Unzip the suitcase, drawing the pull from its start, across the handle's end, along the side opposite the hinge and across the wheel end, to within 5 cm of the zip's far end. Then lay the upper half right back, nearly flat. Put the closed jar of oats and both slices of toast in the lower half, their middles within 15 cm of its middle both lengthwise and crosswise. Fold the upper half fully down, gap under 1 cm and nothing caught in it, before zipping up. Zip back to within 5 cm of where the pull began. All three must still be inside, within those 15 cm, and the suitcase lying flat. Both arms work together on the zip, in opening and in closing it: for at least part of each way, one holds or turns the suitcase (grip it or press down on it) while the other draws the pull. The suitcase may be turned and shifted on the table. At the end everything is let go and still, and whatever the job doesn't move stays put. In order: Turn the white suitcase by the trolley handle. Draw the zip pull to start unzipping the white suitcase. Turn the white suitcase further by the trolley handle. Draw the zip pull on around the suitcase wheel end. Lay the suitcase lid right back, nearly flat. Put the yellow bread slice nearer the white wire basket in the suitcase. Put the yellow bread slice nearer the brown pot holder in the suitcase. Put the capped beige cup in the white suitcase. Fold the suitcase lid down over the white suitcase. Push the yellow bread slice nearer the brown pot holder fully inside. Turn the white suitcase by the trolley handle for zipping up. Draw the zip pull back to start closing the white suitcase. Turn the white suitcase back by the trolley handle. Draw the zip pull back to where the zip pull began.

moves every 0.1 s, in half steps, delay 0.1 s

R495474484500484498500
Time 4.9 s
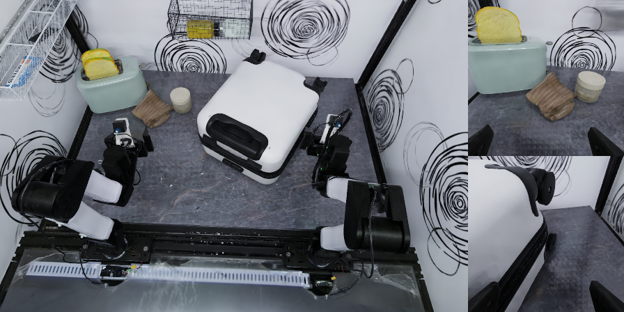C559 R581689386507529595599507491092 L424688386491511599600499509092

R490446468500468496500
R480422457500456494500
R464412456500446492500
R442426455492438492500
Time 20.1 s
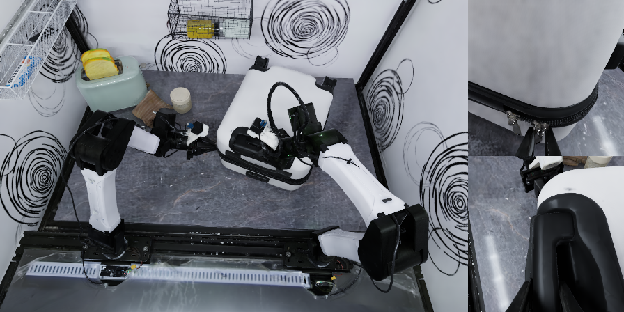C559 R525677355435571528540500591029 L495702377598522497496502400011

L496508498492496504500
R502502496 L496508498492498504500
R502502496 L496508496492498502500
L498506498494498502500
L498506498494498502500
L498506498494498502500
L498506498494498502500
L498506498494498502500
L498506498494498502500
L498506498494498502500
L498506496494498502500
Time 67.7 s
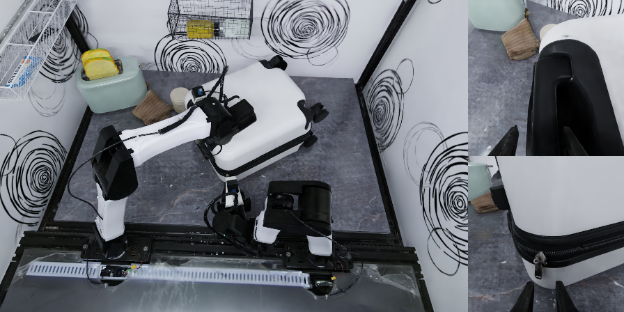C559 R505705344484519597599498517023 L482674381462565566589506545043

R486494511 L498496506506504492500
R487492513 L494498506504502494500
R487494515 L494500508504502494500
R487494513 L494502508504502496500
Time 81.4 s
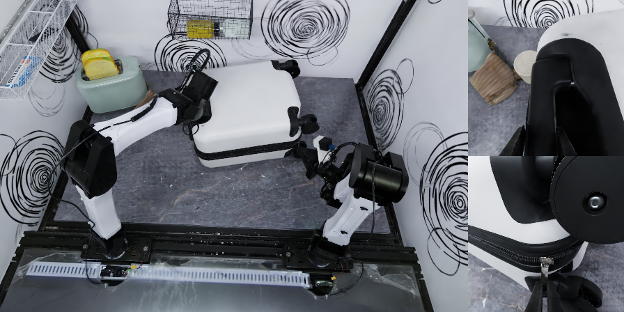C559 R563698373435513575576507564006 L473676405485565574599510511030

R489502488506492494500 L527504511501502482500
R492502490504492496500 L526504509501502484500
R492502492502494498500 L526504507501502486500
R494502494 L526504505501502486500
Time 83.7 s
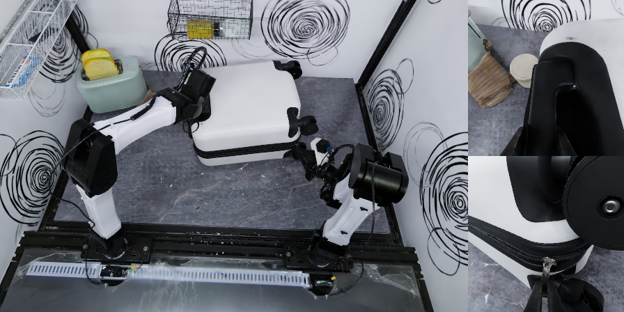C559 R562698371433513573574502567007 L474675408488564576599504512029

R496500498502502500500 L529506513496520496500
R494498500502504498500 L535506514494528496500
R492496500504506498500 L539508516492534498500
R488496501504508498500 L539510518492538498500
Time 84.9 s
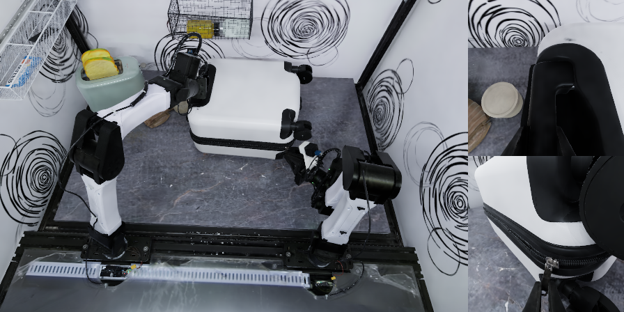C559 R551699367431514571573504569008 L477676425513564576599497485028

R488494509506510496500 L518512503492528510500
R494494510506510496500 L514512499493522512500
R501494512506510498500 L510512498493518512500
R503494512506510498500 L506512496493514512500
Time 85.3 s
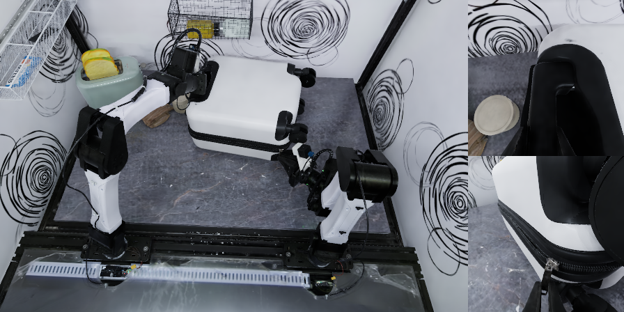C559 R546699366429514569570504571008 L478676430520563575597496478028

R501494512506510498500 L500510498495510512500
R499494512506510498500 L496510498495508514500
R498494510506510498500 L492510500495506514500
R503494512506510498500 L492510498495504514500
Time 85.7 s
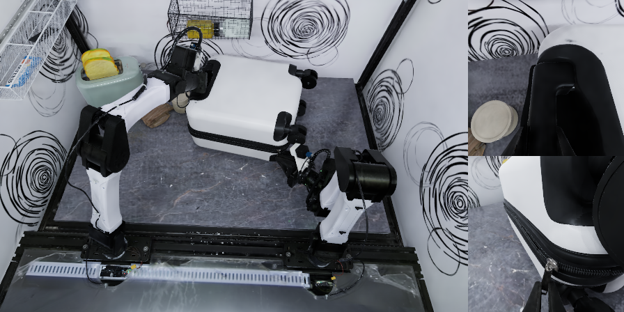C559 R544699365427515567568504573008 L479676431522563574597496474028

R507494514506512498500 L492510496495502514500
R511494514506512498500 L490510492495502514500
R511494514506512498500 L488510493495500514500
R511494514506512498500 L488510491495500514500
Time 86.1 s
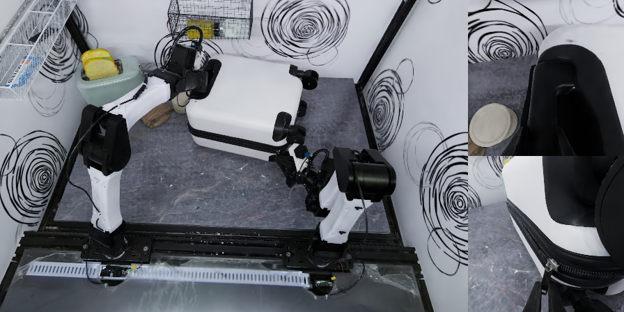C559 R544699365427515567568504573008 L479676432523563574596497473028

R511494514506512498500 L488510491495500514500
R511494514506512498500 L488510491495500512500
R513494515506512498500 L488510491495500512500
R513494515506510498500 L490510490494502510500
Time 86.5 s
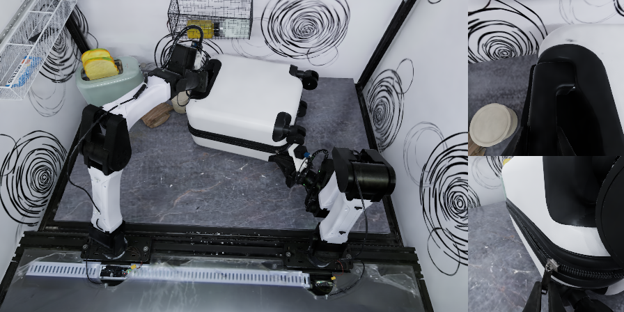C559 R543699365428515567569504573008 L479676432523564574596497473028

R513494513506510500500 L490510490494500510500
R513494513504510500500 L490510490496500508500
R511494514504508500500 L490510490496500508500
R511492512504508500500 L490510490496500508500
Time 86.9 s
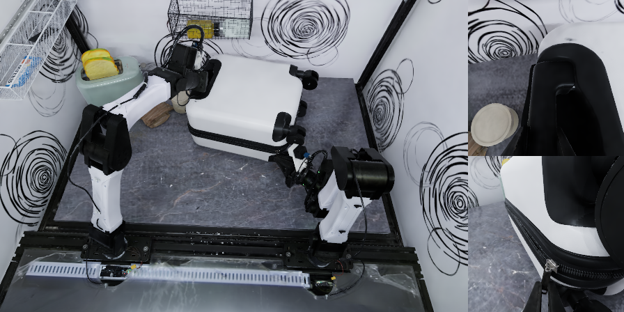C559 R543699365428514568569503572008 L479676432523564573596498472028

R508492510504506500500 L492510490496500506500
R508492508504504500500 L492508490496498506500
R506492506 L492508492
R504492506 L492506492
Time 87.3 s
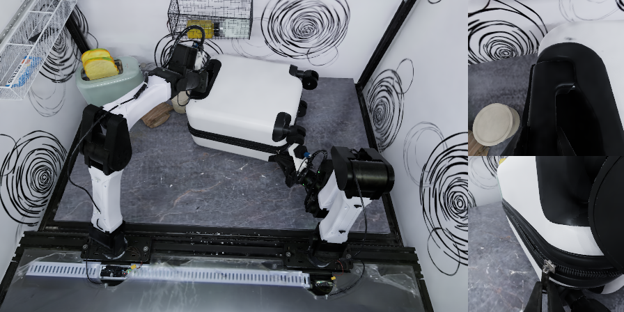C559 R544699365429515569570503571007 L479676432522564573596500472029

R502492504 L494506494
R502492504 L494506494
R502492504 L494506494
R500492504 L494506494
R500492504 L494506494
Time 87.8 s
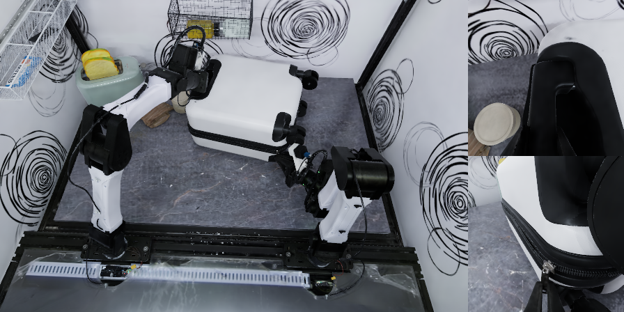C559 R544699366430515569571503571006 L479676432521564574596501472029

R500492504 L494506494
R500492504 L494504496
R500492502 L496506498
R500492502 L496504498
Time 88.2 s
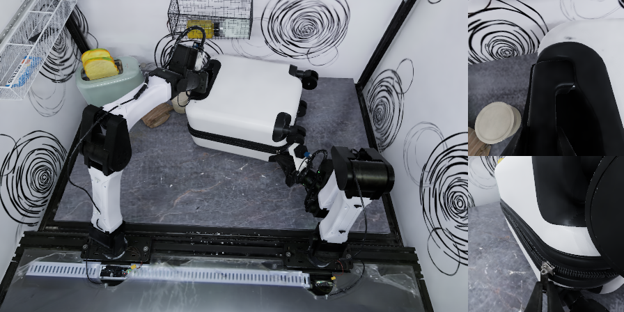C559 R544699366430515570571503570006 L479676432520565574596501472029

R500492502 L496504498
R500492502 L496504498
R500492502 L498504498
R500492500 L500504496
R500492500 L500504496
R500492500 L500504496
R500492500 L500504498
R500492500 L500504498
R500494500 L500504498
R504494500 L500504498
R510494500 L500504498
R512494499 L500504498
R514496497502498500500 L502504500
R512496493502492500500 L502504500
R508496490502486500500 L502504502
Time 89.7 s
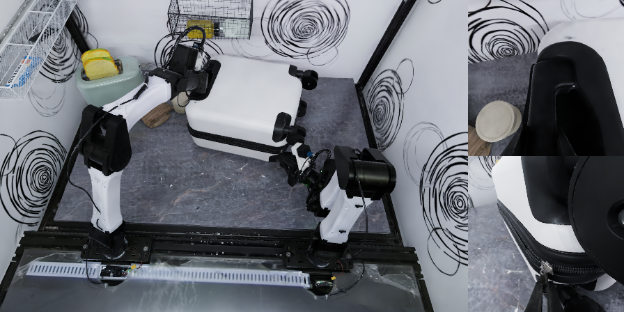C559 R547699366430514570572504570006 L479676431520565573596501472029

R508494492502480502500 L502504502
R510492494504476502500 L502504504
R512492497504474504500 L502504504500502498500
R508494500504470506500 L502502506
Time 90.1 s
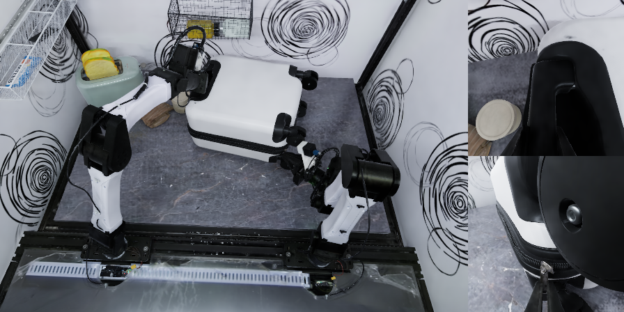C559 R551699367428513568569504572006 L479676431520566573596501472029

R508502508502470506500 L502502506
R511508512498472506500 L504502508
R513508525496476506500 L504502508
R516510537494482506500 L504502508
